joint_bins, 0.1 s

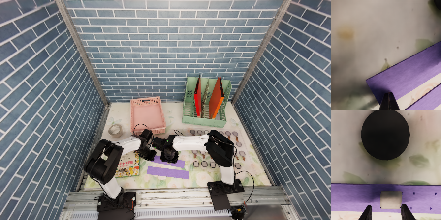R joints 59 112 75 -50 1 75, 185 1 25, 2 1 -100, -28 -96 -2, 35. L joints -32 98 49 -35 21 2, 212 105 15, -11 -35 -93, -56 -75 35, 0. Camera -139 68 891, 66 -8 -75, -11 -99 1

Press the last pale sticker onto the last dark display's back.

128 128 128 128 128 128 100 128 128 128 128 128 128 0
